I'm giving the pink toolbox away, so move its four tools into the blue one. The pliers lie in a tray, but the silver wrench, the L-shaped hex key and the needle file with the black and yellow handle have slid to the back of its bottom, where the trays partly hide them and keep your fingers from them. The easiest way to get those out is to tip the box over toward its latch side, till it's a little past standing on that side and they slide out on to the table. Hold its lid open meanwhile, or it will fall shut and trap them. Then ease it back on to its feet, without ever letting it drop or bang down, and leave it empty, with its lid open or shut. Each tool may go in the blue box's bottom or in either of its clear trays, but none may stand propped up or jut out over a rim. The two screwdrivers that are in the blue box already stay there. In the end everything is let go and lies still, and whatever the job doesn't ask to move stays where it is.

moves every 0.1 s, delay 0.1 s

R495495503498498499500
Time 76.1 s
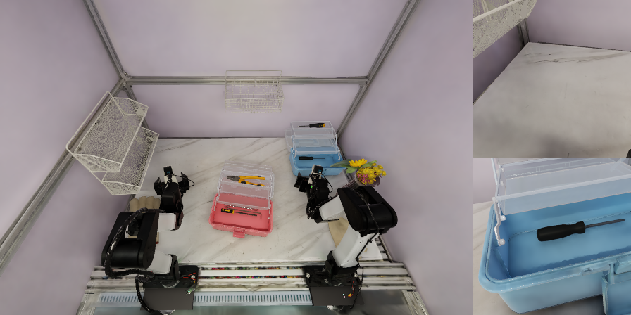C551 R589701384516531594598502483092 L423688373464525590593511534092

R491490507497496498500
R487484511496495496500
R485477514497494496500
R479476514494492495494
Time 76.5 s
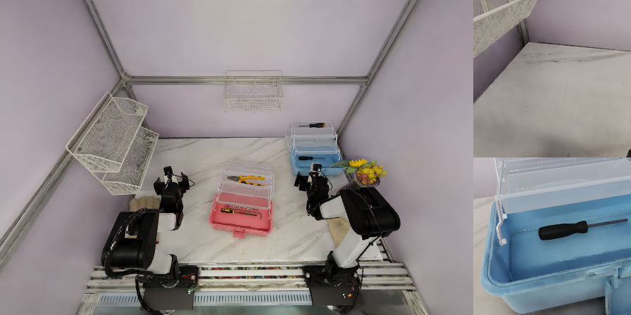C551 R588699385515534593599500485092 L423688373464525590593511534092

R476479513491490494494
R471477513489488492494
R468477513488487491500
R465478511486486490495
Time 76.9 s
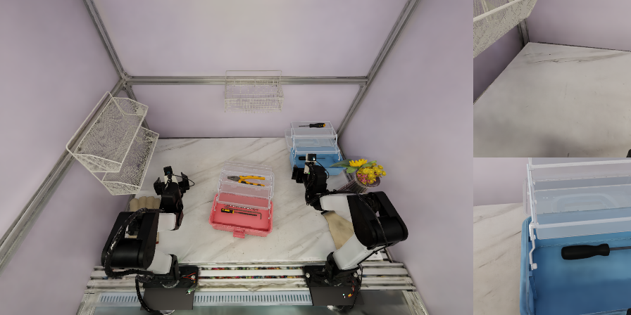C551 R581691391508538592600494494085 L423688373464525590593511534092

R464479509485486490500
R465480506485485490495
R465481504485485490500
R464483501485484489494
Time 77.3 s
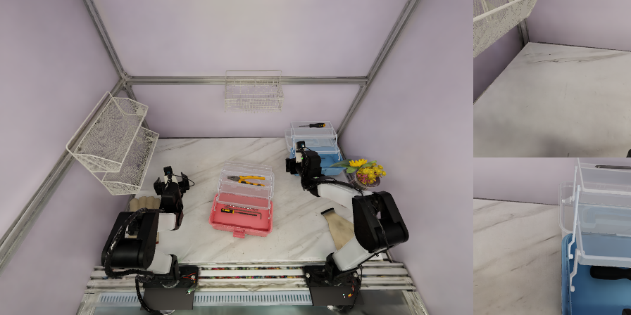C551 R570682397499548588599486509079 L423688373464525590593511534092

R462485500485484489500
R461491498484483489494
R461496496482482488500
R461499492482481488494
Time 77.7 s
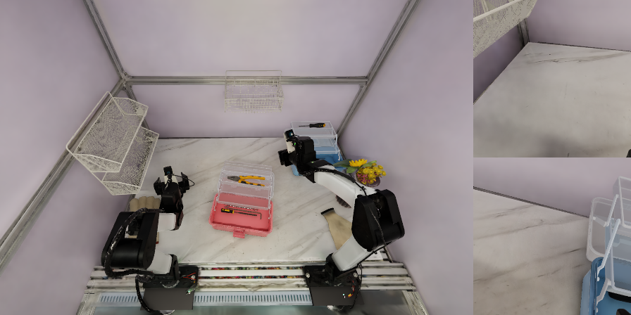C551 R558673400490556582594479526072 L423688373464525590593511534092

R460497490482481488500
R460498485482480488494
R459499483482479487500
R461502479482478487493
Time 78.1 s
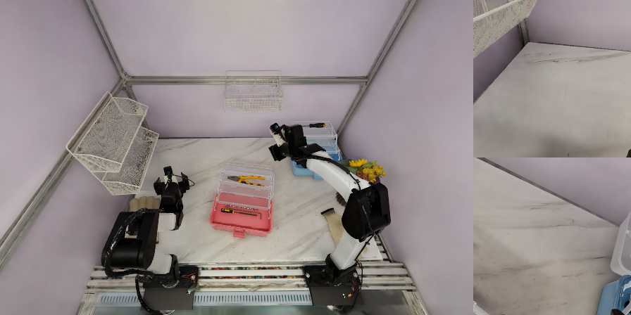C551 R544667401481567572585475546065 L423688373464525590593511534092

R462505476482478487495
R464507471482478488493
R466509468482477488500
R468511465483477488494
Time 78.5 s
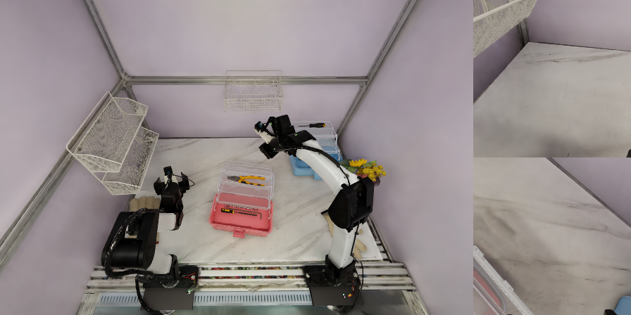C551 R531665397475578558571474566056 L423688373464525590593511534092

R471513464483478489500
R473516461483477489494
R475518459483477489495
R477521456483476489493
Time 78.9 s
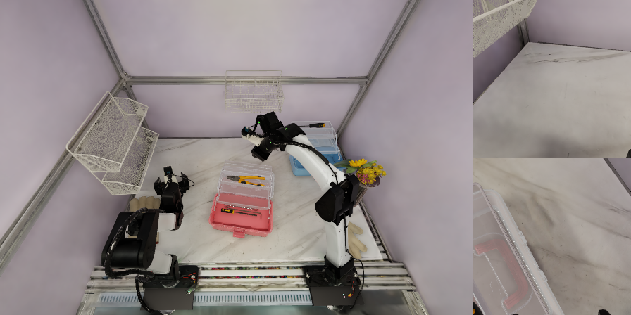C551 R521666390471586542552477582049 L423688373464525590593511534092

R481523455483477490495
R488520462486482492500
R492518467488485494500
R494515472490487495500
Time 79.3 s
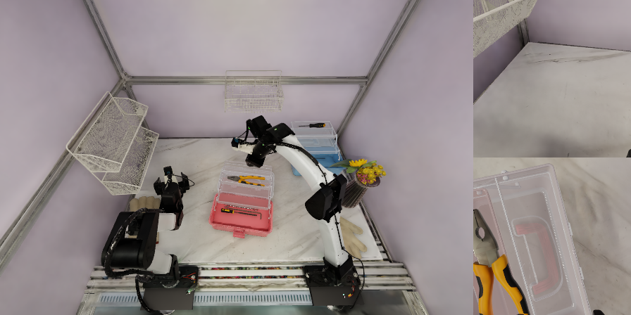C551 R514670380472592526533484593044 L423688373464525590593511534092

R493514474491488496500
R493514477491490496500
R494514479492491497494
R496513482493493497494
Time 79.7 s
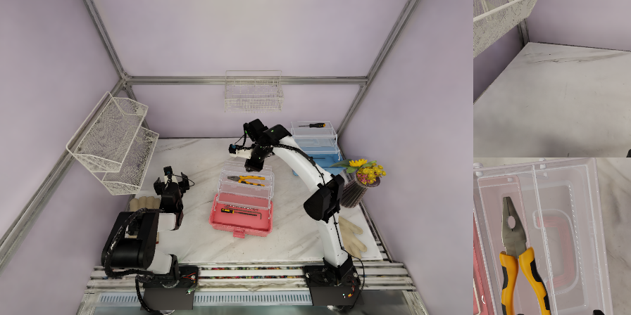C551 R512673375472594518524488596042 L423688373464525590593511534092

R497511483493493497500
R497513482493494497500
R497513482493493497500
R497514482493494497500
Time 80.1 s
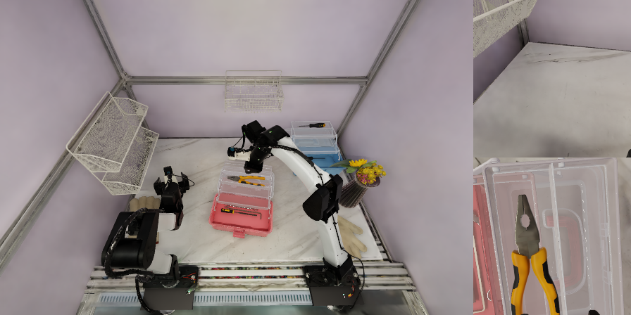C551 R511674373472595515519490598038 L423688373464525590593511534092

R498512485493495497500
R499510487494496497500
R500509489494497498500
R499508490495498498500
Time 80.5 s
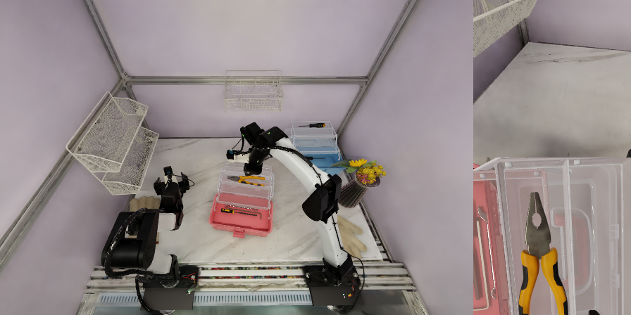C551 R511675371473595512516492598038 L423688373464525590593511534092

R499507490495498498500
R499507491495498498500
R499506492496498499500
R499503495
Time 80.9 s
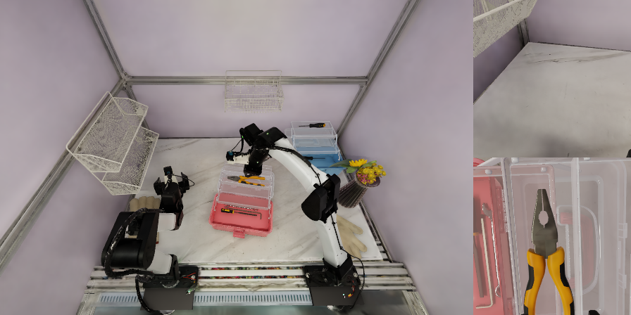C551 R511677370474596509515494599038 L423688373464525590593511534092

R500499497
R501499498
hold
hold
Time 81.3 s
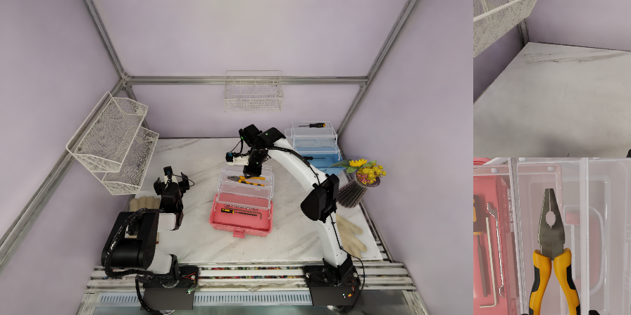C551 R511677369474596508514496599038 L423688373464525590593511534092

hold
R500498500
R500496500
R500496501
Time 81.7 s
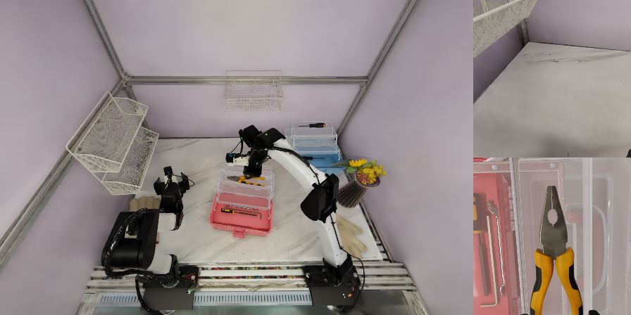C551 R511678368474596507514497599038 L423688373464525590593511534092

R500496501
R500496501
R498501501
R497506501
R495513501
R493515502
R491514504503500502500
R490512506504501502500
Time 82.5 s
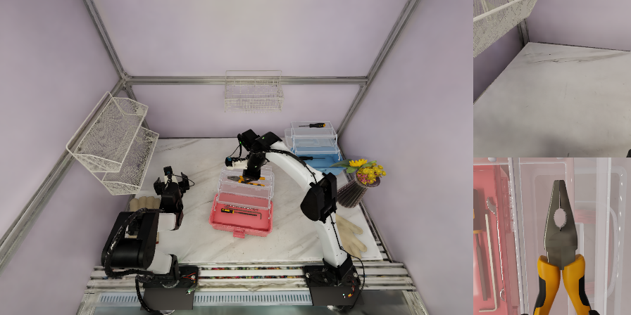C551 R510685368476597504513499599038 L423688373464525590593511534092

R491512507504501502500
R491509507504501502500
R494511505
R495512504
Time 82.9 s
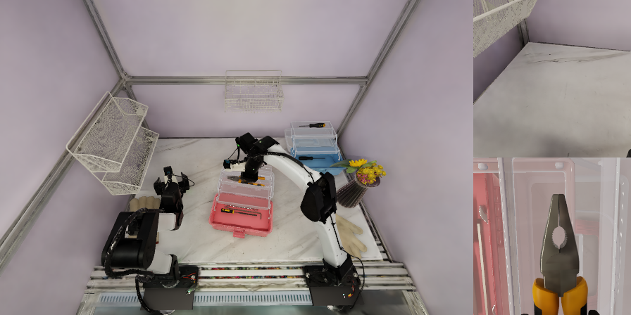C551 R508688369474596507512496599038 L423688373464525590593511534092

R496511503
R496510503
R497512503
R497513503
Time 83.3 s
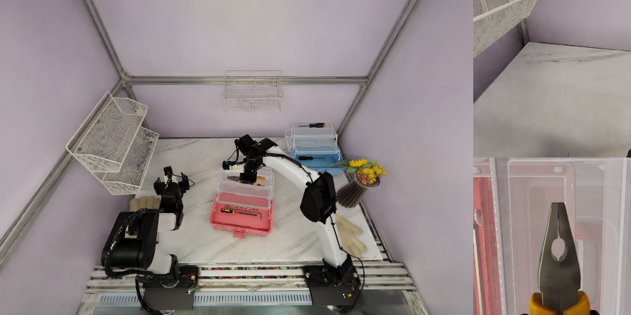C551 R507691369474596508512495599038 L423688373464525590593511534092

R498513502
R498512502
R498512502
R498512502
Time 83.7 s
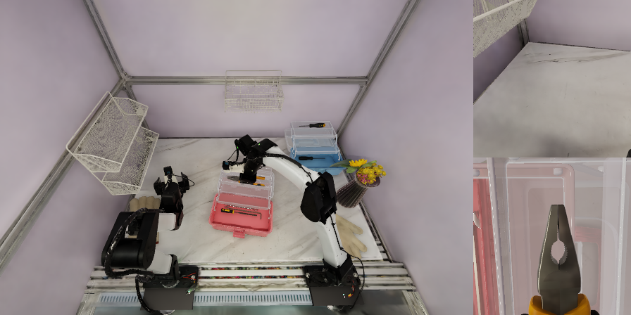C551 R506691369473596508512495599038 L423688373464525590593511534092

R498512502
R498512502
R499512501
R500512501
R500512501
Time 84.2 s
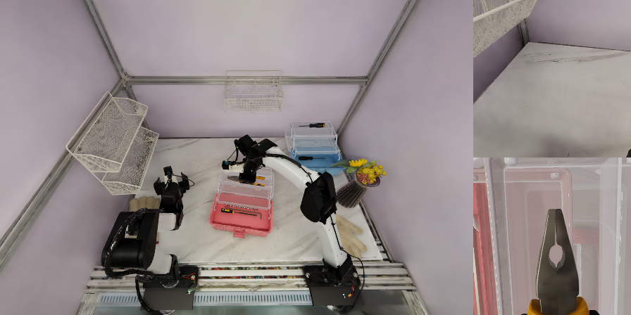C551 R506691369473596509513495599038 L423688373464525590593511534092

R500512501
R500512501
R501512500
R501512500
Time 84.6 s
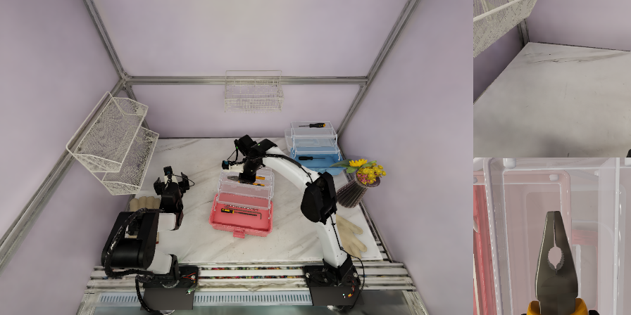C551 R506691370472596509513494599038 L423688373464525590593511534092

R501512500
R501513500498500498494
R501515500498500498494
R502516501
R502517501
R502517501498500497500
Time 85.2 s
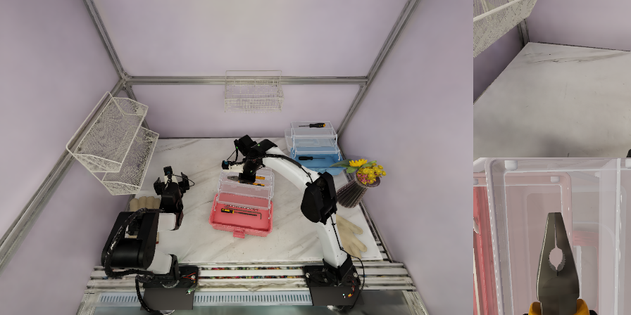C551 R505691369472596509513494599036 L423688373464525590593511534092

R502517500498500497507
R502517500498500497500
R502516500498500497500
R502517500498500497500
R502517500498500497500
R502517501498500497500
R502517501498500497500
R502517500498500497500
R502517500498500497500
R502517500498500497500
R502517500498500497500
R502517501498500497500
R502517501498500497490
R502517501498500497490
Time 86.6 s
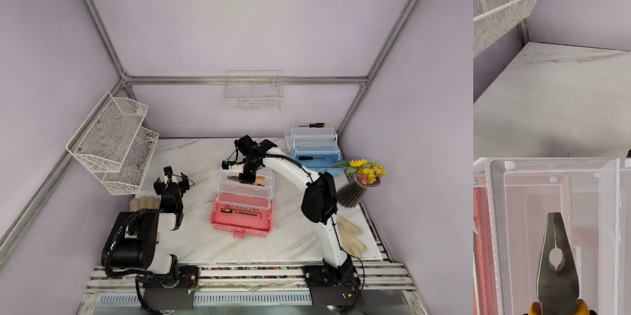C551 R505691369472595509513494599036 L423688373464525590593511534092

R502516501498500497490
R502517500498500497490
R502517500498500497490
R503510500498500497490
R503502500498500497490
R504493500498500497490
R504485500498500497490
R505477499
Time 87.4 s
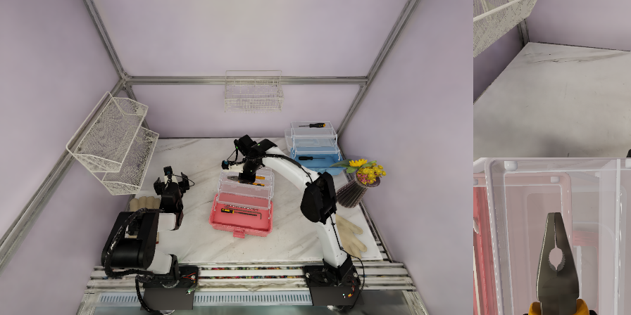C551 R505691370472596508513495599035 L423688373464525590593511534092

R505470499
R505465499
R505464499
R506470498
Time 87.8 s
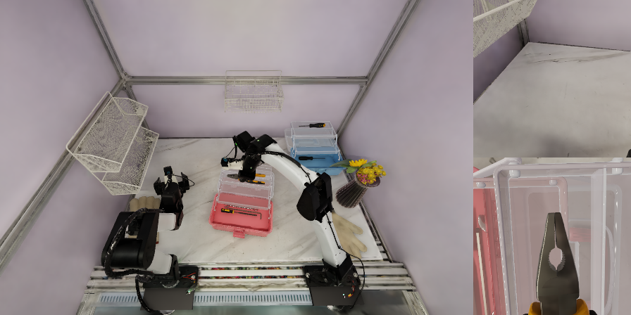C551 R505686370474596508513496599035 L423688373464525590593511534092

R506475497
R506482497
R506486498
R505488498
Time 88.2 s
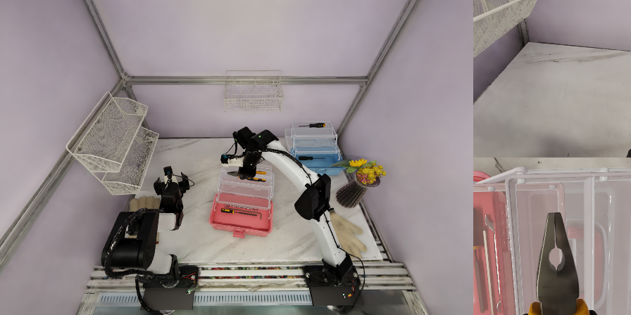C551 R506681370474596507513496599035 L423688373464525590593511534092

R504488499
R503487501
R503487501
R502488501
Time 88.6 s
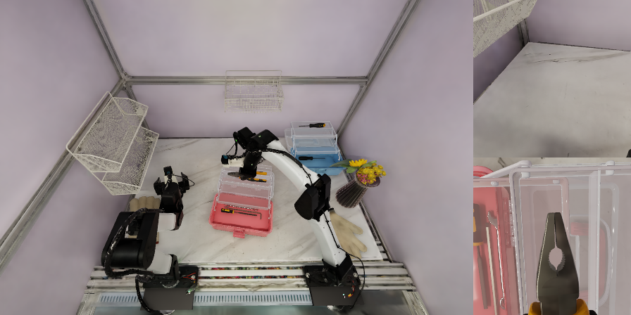C551 R506681369475597506513497599035 L423688373464525590593511534092

R502491501
R502495501
R502495501
R501495501
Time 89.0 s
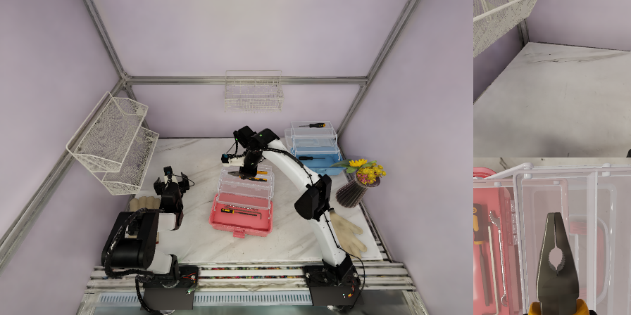C551 R506679369475597507513497599035 L423688373464525590593511534092

R500497501
R500497501
R500497501
R500497500
R500497500
R500497501
R500497500
R500497500
R500497500
R500497500
R504491501
R507485502502500502490
R517477506504500502490
R526472509505500503490
